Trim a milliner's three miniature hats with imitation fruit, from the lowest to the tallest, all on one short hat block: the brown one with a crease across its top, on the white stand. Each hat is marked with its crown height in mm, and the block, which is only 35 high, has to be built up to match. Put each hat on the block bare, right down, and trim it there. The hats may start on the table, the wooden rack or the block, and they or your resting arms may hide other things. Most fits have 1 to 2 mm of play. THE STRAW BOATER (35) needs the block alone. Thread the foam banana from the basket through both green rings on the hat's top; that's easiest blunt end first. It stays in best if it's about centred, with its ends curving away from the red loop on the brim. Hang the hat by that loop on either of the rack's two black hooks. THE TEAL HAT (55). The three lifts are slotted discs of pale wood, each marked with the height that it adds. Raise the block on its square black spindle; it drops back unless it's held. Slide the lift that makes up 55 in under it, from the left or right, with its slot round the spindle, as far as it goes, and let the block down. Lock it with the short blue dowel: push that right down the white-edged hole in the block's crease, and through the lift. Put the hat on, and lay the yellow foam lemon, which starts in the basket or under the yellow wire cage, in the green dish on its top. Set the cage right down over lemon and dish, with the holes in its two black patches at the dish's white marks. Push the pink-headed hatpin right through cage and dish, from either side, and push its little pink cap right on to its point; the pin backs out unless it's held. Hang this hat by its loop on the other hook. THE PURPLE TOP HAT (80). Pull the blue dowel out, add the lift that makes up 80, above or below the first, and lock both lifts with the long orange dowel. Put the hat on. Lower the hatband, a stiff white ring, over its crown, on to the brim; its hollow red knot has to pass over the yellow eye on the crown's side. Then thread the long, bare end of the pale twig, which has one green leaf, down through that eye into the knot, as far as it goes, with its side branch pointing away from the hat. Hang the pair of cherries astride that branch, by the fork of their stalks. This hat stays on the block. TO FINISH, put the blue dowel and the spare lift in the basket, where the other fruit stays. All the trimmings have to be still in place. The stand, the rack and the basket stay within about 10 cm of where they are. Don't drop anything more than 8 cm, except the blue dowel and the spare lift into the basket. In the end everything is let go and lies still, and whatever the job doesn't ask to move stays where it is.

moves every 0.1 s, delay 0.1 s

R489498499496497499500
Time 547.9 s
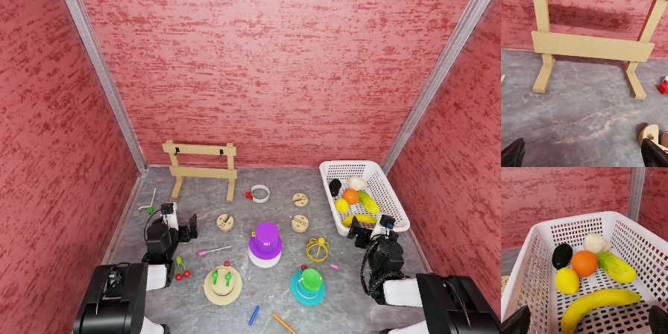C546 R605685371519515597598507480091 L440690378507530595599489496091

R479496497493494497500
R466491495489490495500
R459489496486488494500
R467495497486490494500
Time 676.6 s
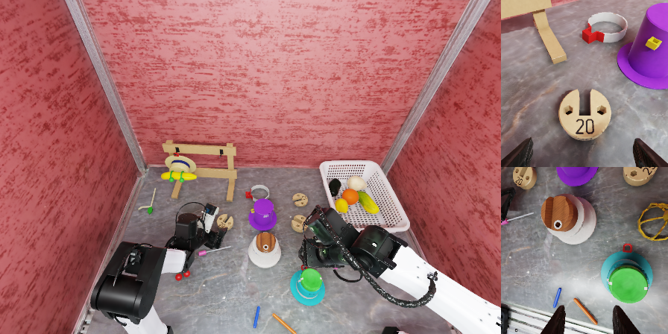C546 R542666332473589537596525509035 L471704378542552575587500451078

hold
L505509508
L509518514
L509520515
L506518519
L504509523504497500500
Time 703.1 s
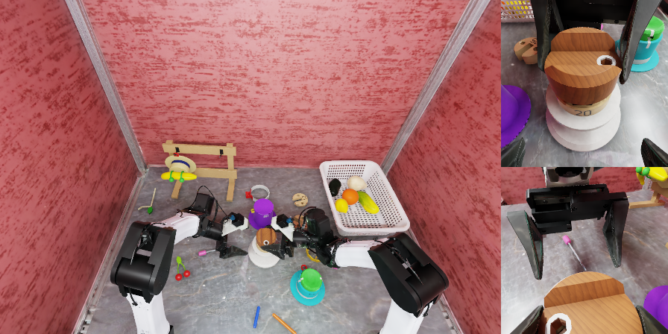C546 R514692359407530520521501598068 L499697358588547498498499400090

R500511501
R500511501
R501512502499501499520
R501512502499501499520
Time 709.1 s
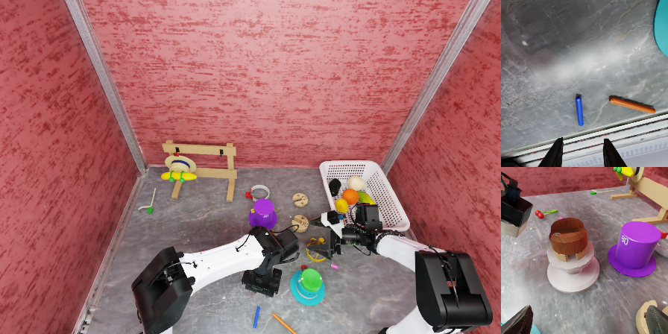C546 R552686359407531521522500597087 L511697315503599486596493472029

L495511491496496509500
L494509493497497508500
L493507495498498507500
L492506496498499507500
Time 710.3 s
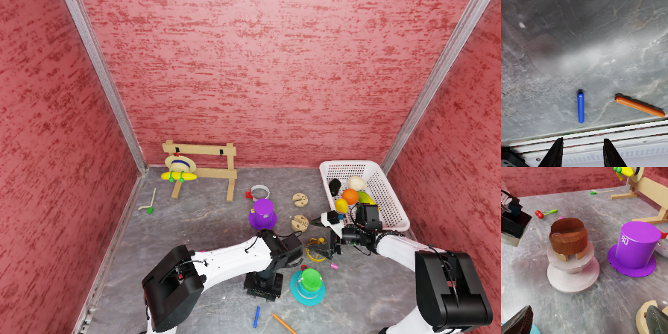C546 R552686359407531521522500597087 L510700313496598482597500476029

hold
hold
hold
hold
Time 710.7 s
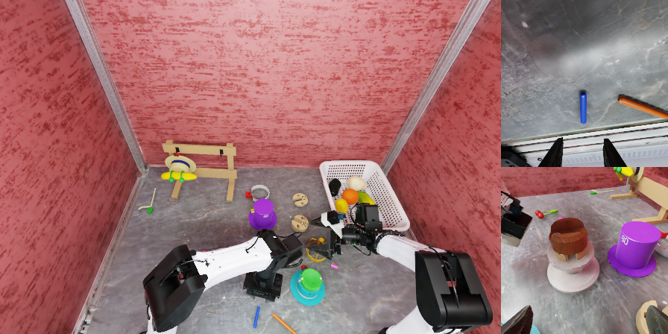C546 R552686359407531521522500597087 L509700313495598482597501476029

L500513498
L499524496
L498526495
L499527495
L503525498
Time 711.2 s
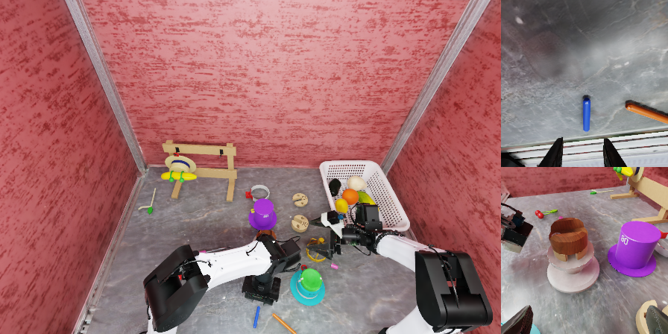C546 R552686359407531521522500597087 L508705311494598481597502476029

L503525498
L502523498
L502520498
L502514499
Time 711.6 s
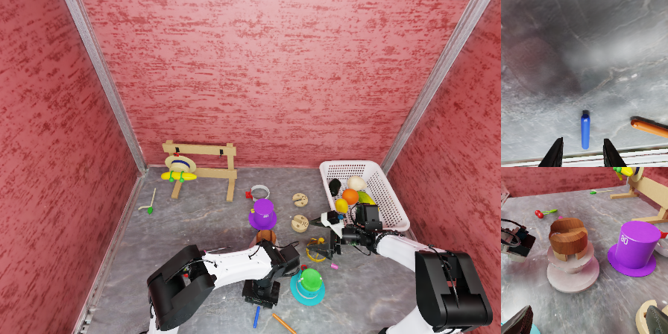C546 R552686359407531521522500597087 L508711311494598482597501476029

L501513498
L500513498
L499515497
L498515497
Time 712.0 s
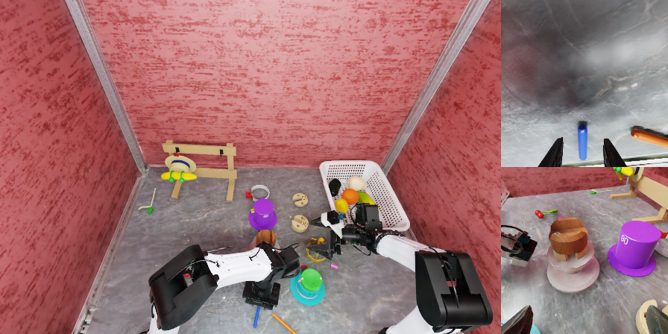C546 R552686359407531521522500597087 L509714311495598483597500476029

L499514497
L499511497
L499508497
L498507497
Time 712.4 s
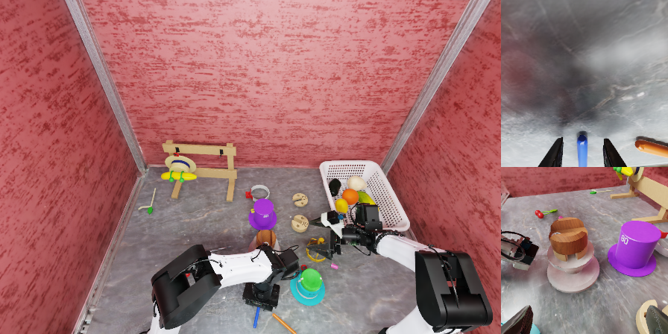C546 R552686359407531521522500597087 L509716311495598483597500476029

L498506497
L498506497
L498506497
L498505497
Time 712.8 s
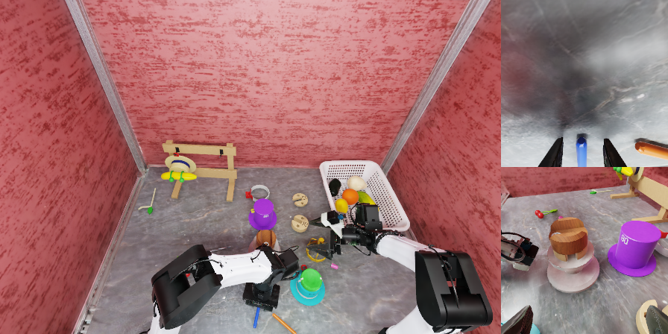C546 R552686359407531521522500597087 L509717311495598483597500476029

L499503498
hold
hold
hold
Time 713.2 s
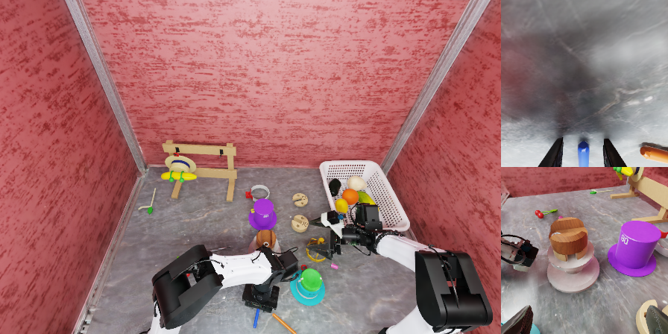C546 R552686359407531521522500597087 L509718310495598482597501476029

hold
L500500500500500500471
L500500500500500500471
L500500499500500500489
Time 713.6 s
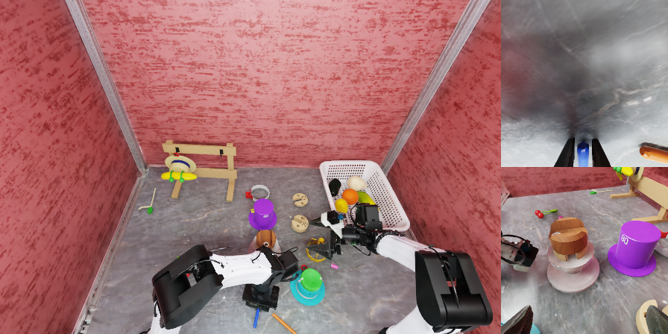C546 R552686359407531521522500597087 L509718310495598483597501476010

L500500499500500500494
L499500500500500500494
L499500500500500500494
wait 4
L500487501
L500474502502500499494
L501464508508499498494
L505456516515498496494
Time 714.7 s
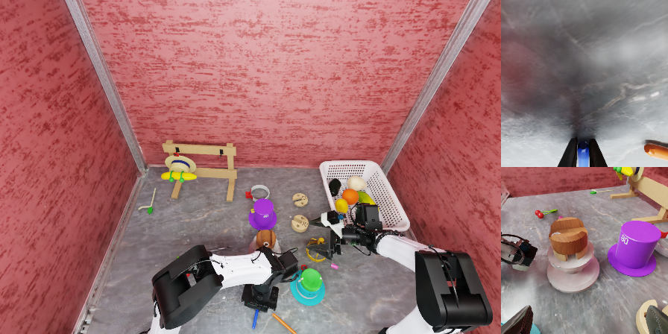C546 R552686359407531521522500597087 L508717310494598482597502476008

L508454524523498495494
L508458528526497495494
L506461531528497496494
L506461534529496495494
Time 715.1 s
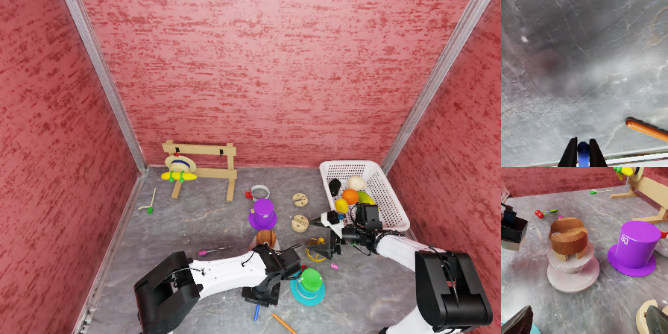C546 R552686359407531521522500597087 L509706314497600499597502477008

L508460536531496494494
L509459536532496493494
L509459536532496493494
L508459536532495494494
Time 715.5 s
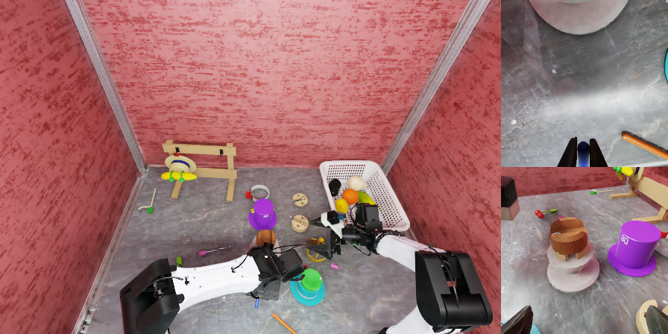C546 R552686359407531521523500597087 L509698321500597524598505480008

L507459536532495494494
L506459536533495494494
L506457536533495493494
L506455536533495492494
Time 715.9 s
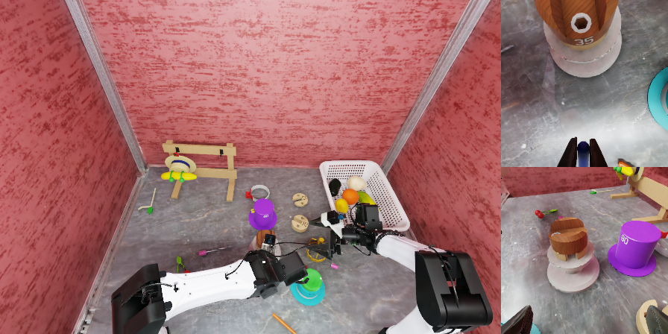C546 R552686359407531521522500597087 L511690328502587548598507484008

L506453536534495492494
L506452535534496492494
L507451534534496493494
L508450534534496492494
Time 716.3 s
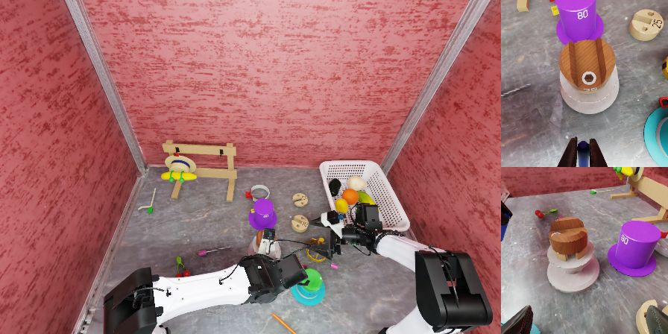C546 R552686359407531521522500597087 L512683336503572570599506488008

L508451533534496492494
L507453532535496492494
L507457531534496491494
L507461531534495490494
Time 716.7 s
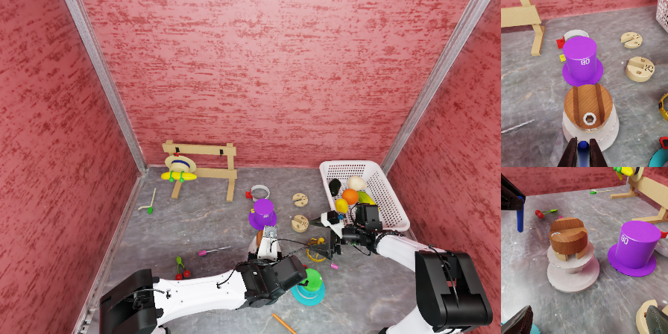C546 R552686359407531521522500597087 L513677344505551586599507491008

L507464527530495490494
L506468524526495490494
L504476519519495491494
L502482514514496492494
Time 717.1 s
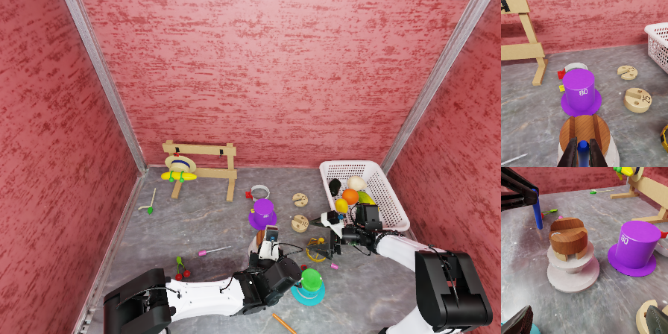C546 R552686359407531521523500597087 L515675349506530595599506492008

L501485511510496493494
L500486509508496494494
L499489507506496495494
L498492506505497496494
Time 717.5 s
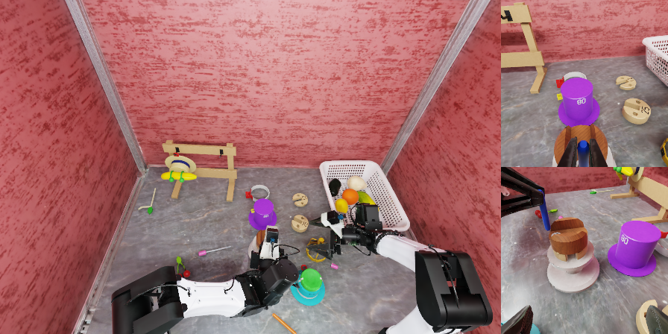C546 R552686359407531521523500597087 L516675351507523597600503493008

L498495506504497496494
L498497506504497497494
L498494506504497496494
L498491506504497496494
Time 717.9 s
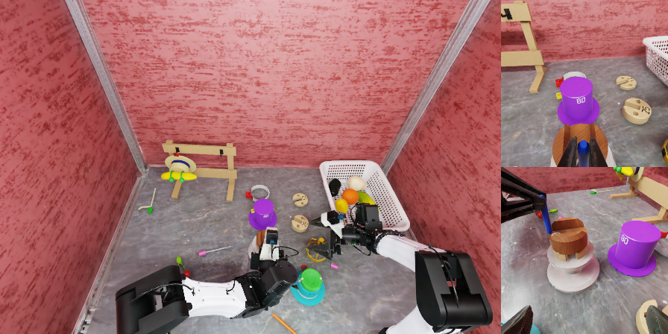C546 R552686359407531521523500597087 L516677351507522597600503493008

L498488506504497496494
L498488506504497496494
L498488506503497497494
L497489506503497497494
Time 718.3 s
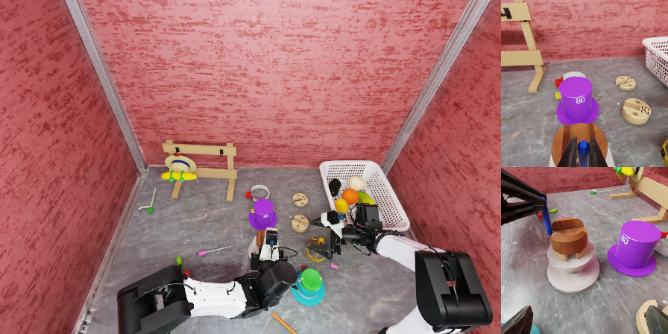C546 R552686359407531521523500597087 L516677351507522597600502493008

L498490505503497498494
L500491503502498498494
L501493501
L502495501
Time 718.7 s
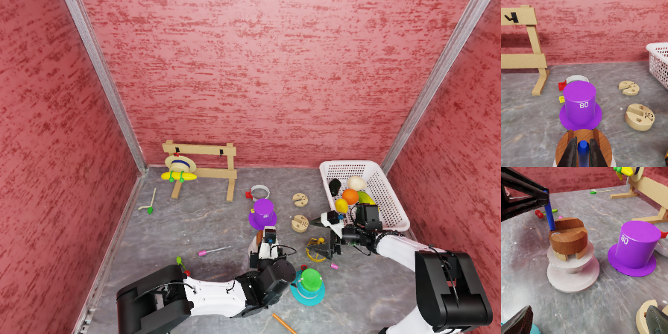C546 R552686359407531521523500597087 L515676352504520598600501495008

L503495501
L502496501
L501498500
hold
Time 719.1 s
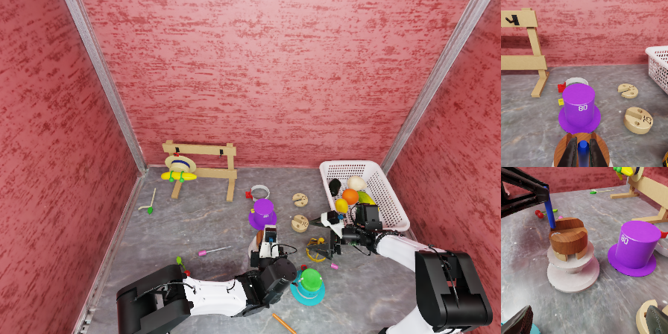C546 R552686359407531521523500597087 L515675352504519598600500496008

hold
L500502500
L500504500
L500505500500499500494
L499507500
L499508500
L499508500501498500494
L499508500
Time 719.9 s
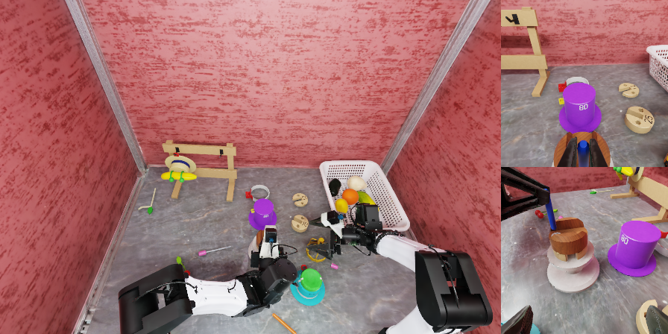C546 R552686359407531521523500597087 L515676353503519598600500496008

L499509500
L499507499
L499505499
L498505499
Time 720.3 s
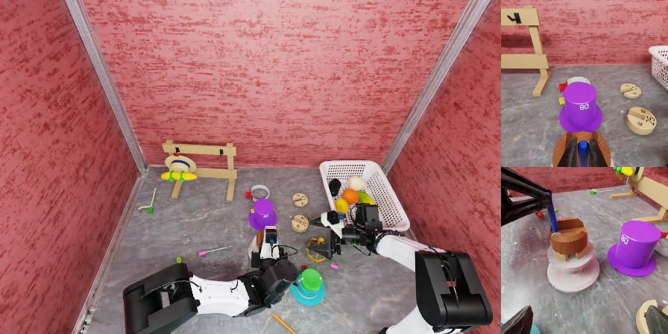C546 R552686359407531521523500597087 L515676353502518598600500498008

L498506498
L498506498
L498506498
L499505499
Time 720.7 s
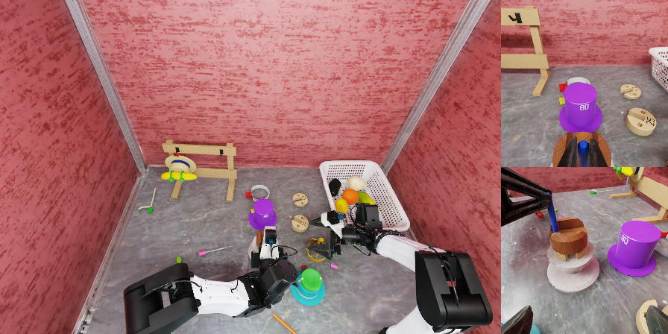C546 R552686359407531521523500597087 L515677353502518598600500498008

L500502499
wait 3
L499502500
L499503500
L500503500
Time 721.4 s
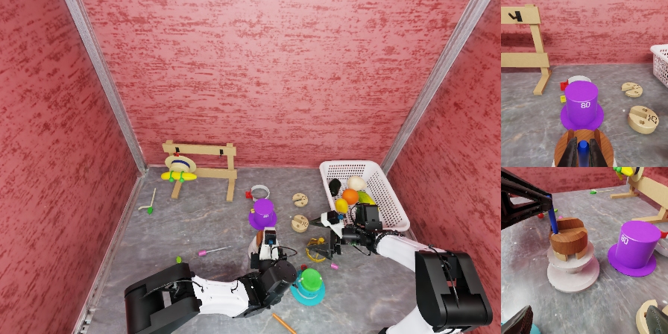C546 R552686359407531521523500597087 L515678353502518598600500498008

L501503500
L501503500
L500503500
L500503500
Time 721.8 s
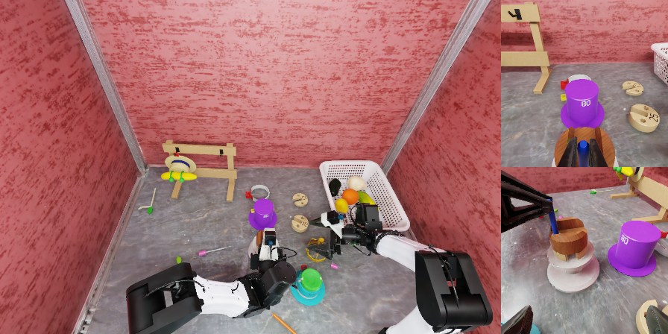C546 R552686359407531521523500597087 L514679353502518598600501498008

L501503500
L501504499
L500505499
L500504499
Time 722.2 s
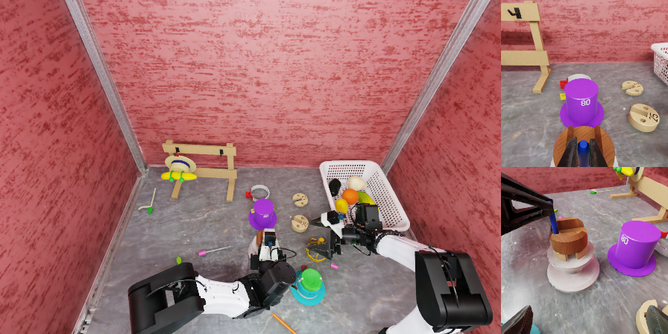C546 R552686359407531521523500597087 L515680353502518598600500498008

L500504500
L500504500
L500504500
L500504500
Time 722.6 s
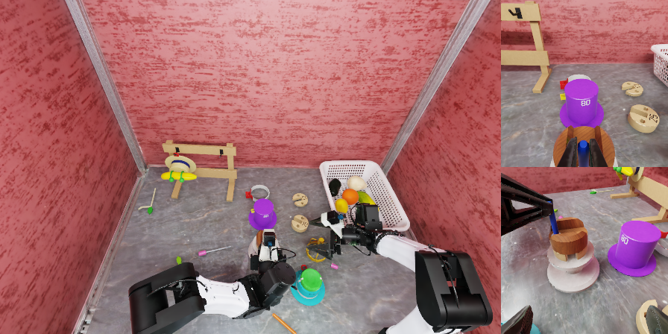C546 R552686359407531521523500597087 L515680353502517598600499498008

L500504500
L500503500
L500503499
hold
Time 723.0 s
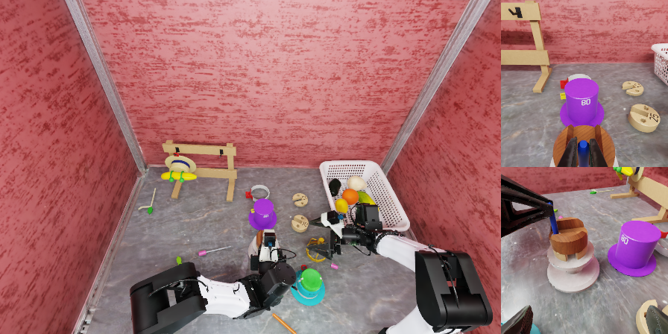C546 R552686359407531521523500597087 L515680353501518598600500499008

hold
hold
hold
hold
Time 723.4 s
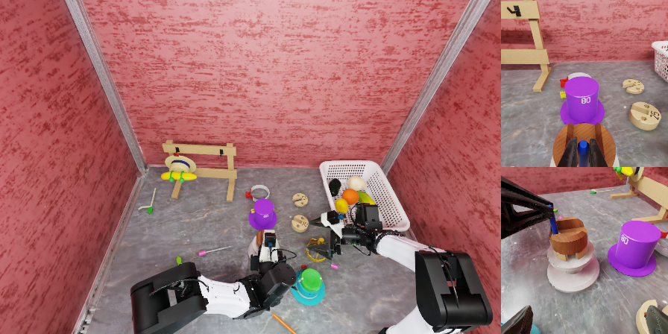C546 R552686359407531521523500597087 L515681352502518598600501498008

hold
L500501499
L500504499501499500494
L500507499
L500509498
L500512498
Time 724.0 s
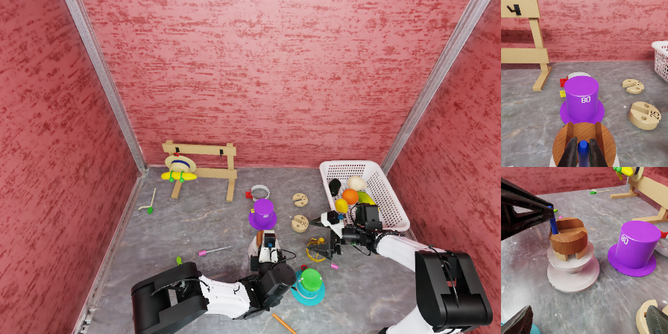C546 R552686359407531521523500597087 L515682352502518598600500498008

L500512499
L500513499
L500512499
L500510499
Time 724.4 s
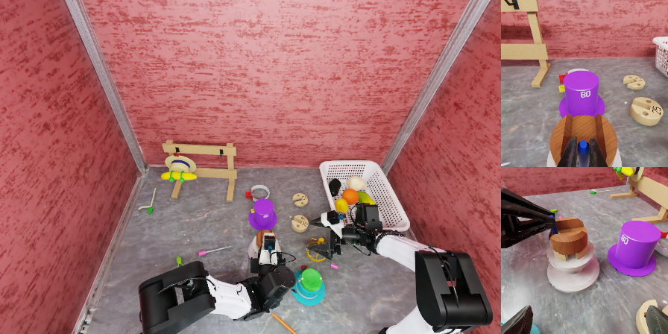C546 R552686359407531521523500597087 L515685352502518598600500498008

L499509499
L499509499
L499509499
L500507499
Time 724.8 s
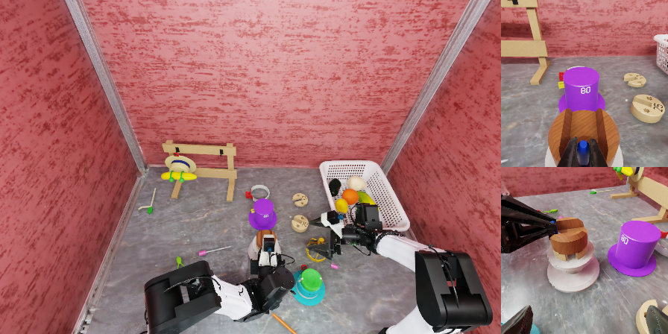C546 R552686359407531521523500597087 L515688352502518598600500498008

L500505499
L499503499
L500502499
L499502499
L500502499
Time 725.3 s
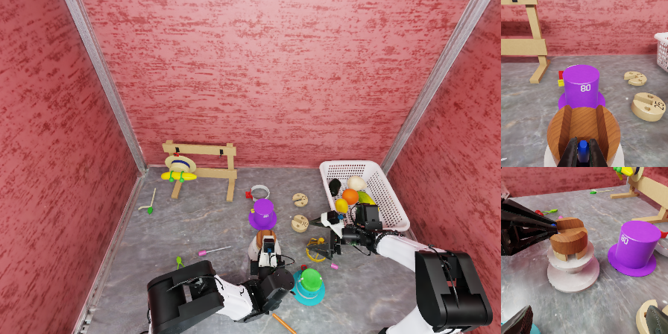C546 R552686359407531521523500597087 L515689352502518598600500498008

hold
hold
hold
L500500499501500501514
